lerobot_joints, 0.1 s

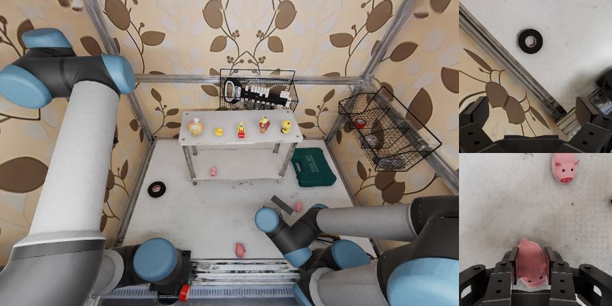R joints -143 -94 158 -159 -119 80, 199 -139 41, 36 -35 -87, -70 -72 0, 25. L joints -173 -108 93 -74 -90 50, 322 483 439, -1 0 -100, -68 -73 1, 85. Camera -132 81 880, 65 -1 -76, 0 -100 1
{"right_j1.pos": -143.1, "right_j2.pos": -94.0, "right_j3.pos": 158.1, "right_j4.pos": -158.9, "right_j5.pos": -119.5, "right_j6.pos": 79.7, "right_grip.pos": 29, "left_j1.pos": -172.7, "left_j2.pos": -108.4, "left_j3.pos": 92.7, "left_j4.pos": -73.7, "left_j5.pos": -89.9, "left_j6.pos": 50.4, "left_grip.pos": 100}

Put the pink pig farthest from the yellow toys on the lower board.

{"right_j1.pos": -145.9, "right_j2.pos": -97.8, "right_j3.pos": 153.4, "right_j4.pos": -155.2, "right_j5.pos": -118.3, "right_j6.pos": 69.9, "right_grip.pos": 0, "left_j1.pos": -172.7, "left_j2.pos": -108.4, "left_j3.pos": 92.7, "left_j4.pos": -73.7, "left_j5.pos": -89.9, "left_j6.pos": 50.4, "left_grip.pos": 100}
